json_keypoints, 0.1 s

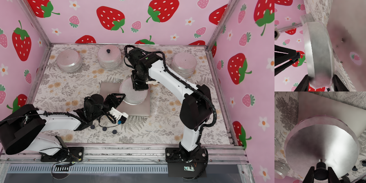R 308 -54 159, 15 20 -97, -97 -18 -18, 23. L 264 21 118, 65 -68 -34, -4 42 -91, 41. Camera -144 -49 891, 50 -1 -87, 0 -100 2
{"right": {"points": [290.3, -78.8, 275.0, 328.7, -50.4, 162.8, 287.0, -58.2, 154.8]}, "left": {"points": [185.1, 101.8, 159.2, 262.4, 33.6, 90.6, 264.9, 8.0, 146.0]}}

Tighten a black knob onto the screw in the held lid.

{"right": {"points": [292.3, -77.6, 276.1, 326.7, -49.9, 163.3, 295.4, -55.9, 157.0]}, "left": {"points": [185.7, 100.7, 161.5, 264.2, 30.0, 99.4, 265.9, 9.7, 144.6]}}
